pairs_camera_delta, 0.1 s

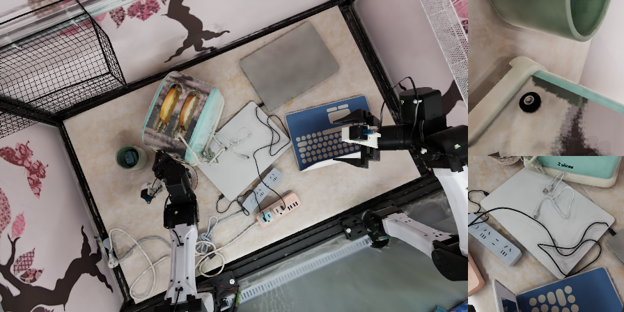R 266 -38 682, -76 2 64, 4 -100 9, 93. L -221 9 855, -48 -59 65, -43 -49 -76, 49. Camera 959, 0 -7 -100

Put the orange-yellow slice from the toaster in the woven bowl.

R: position x=+0 y=+0 z=+0 grip=-1 | L: position x=+5 y=-6 z=-10 rotation rx=+2.4 ry=-0.2 rz=+1.5 grip=+1
